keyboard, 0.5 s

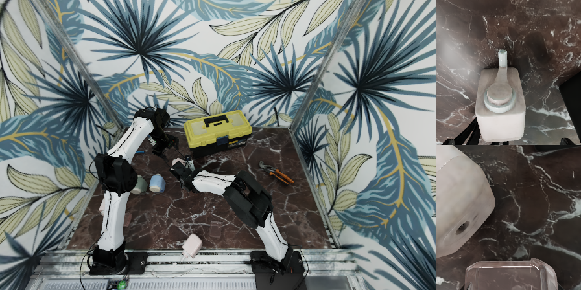R -126 771 396, -12 83 55, 98 2 20, 58. L -224 680 481, 25 97 -7, 51 -7 86, 78. Camera 801, 1 78 62, 100 -1 0

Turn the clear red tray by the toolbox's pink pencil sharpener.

R> d5 r2 s12 e15 x41 L> d1
